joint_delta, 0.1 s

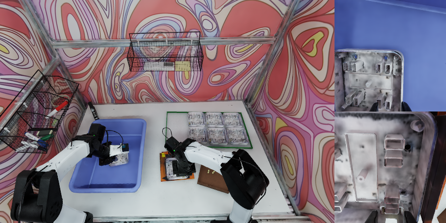R joints 42 101 65 -54 0 37, 228 -103 43, 0 -1 -100, 6 -100 1, 25. L joints -5 88 57 -44 14 73, 304 235 79, 21 -26 -94, -97 -20 -16, 23. Camera -100 -44 873, 66 1 -75, -1 -100 -3

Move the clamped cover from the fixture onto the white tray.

R500495500500500500506 L500500500500500500501
